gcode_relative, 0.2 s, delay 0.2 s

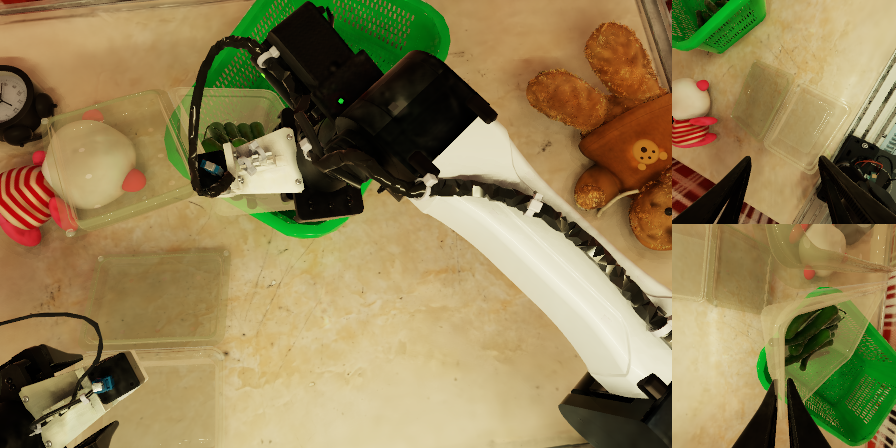R 358 29 202, 15 39 -91, 98 5 18, 12. L 168 248 185, 29 -25 -92, -90 -40 -18, 72. Camera 152 4 749, 27 -3 -96, -12 -99 0

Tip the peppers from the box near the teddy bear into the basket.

T1 G91 G1 X11.7 Y-5.2 Z-7.8 A5.6 B5.1 C-2.5 S8.0
T2 G91 G1 X0.0 Y0.0 Z0.0 A0.0 B0.0 C0.0 S71.8
